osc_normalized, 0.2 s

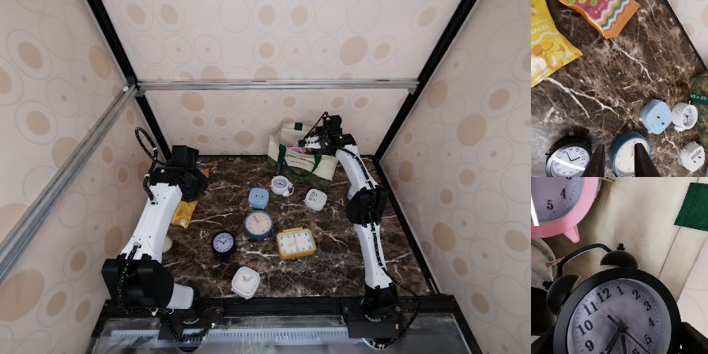R 653 -204 199, 76 0 -65, 65 7 76, 93. L 356 290 240, 51 -4 -86, 62 -68 40, 23. Camera -123 68 882, 64 -2 -77, -1 -100 1

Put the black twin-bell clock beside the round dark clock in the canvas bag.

[0.000, 0.000, 0.004, 0.000, 0.000, 0.000, -1.00, 0.000, 0.000, 0.000, 0.000, 0.000, 0.000, 0.50]
